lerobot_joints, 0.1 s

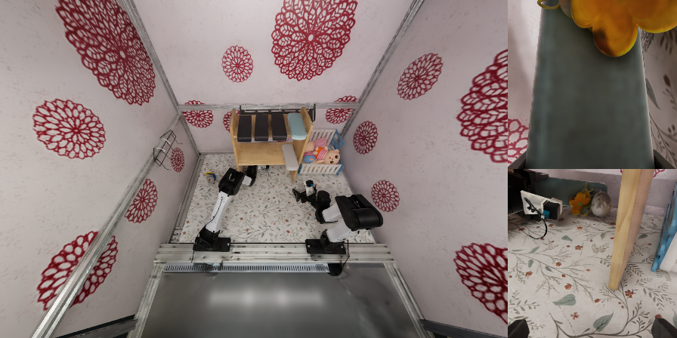R joints 6 91 7 66 -20 -5, 322 -214 86, 86 43 -28, 45 -89 -1, 91. L joints -25 149 87 56 -22 96, 609 82 61, 100 -7 -7, -6 15 -99, 75. Camera -161 52 878, 63 3 -78, 2 -100 -2
{"right_j1.pos": 5.9, "right_j2.pos": 91.1, "right_j3.pos": 6.8, "right_j4.pos": 66.3, "right_j5.pos": -20.1, "right_j6.pos": -5.4, "right_grip.pos": 100, "left_j1.pos": -25.2, "left_j2.pos": 148.6, "left_j3.pos": 87.3, "left_j4.pos": 56.2, "left_j5.pos": -21.6, "left_j6.pos": 96.5, "left_grip.pos": 82}

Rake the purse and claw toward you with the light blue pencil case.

{"right_j1.pos": 5.9, "right_j2.pos": 91.1, "right_j3.pos": 6.8, "right_j4.pos": 66.3, "right_j5.pos": -20.1, "right_j6.pos": -5.4, "right_grip.pos": 100, "left_j1.pos": -25.8, "left_j2.pos": 144.7, "left_j3.pos": 79.5, "left_j4.pos": 61.8, "left_j5.pos": -8.4, "left_j6.pos": 97.6, "left_grip.pos": 37}
